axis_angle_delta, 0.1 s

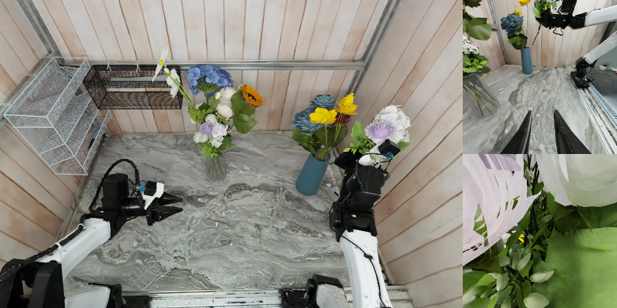R 331 -421 389, 90 -43 13, -36 -87 -35, 13. L 249 110 208, 10 -98 -14, -99 -11 1, 30. Camera -117 -42 901, 63 -2 -77, -3 -100 0

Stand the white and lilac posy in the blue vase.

right position: 0.2 -1.0 2.1; rotation: 0.18 -0.74 -0.65 4.7; gripper: 0.0
left position: 0.0 0.0 0.0; gripper: 3.0
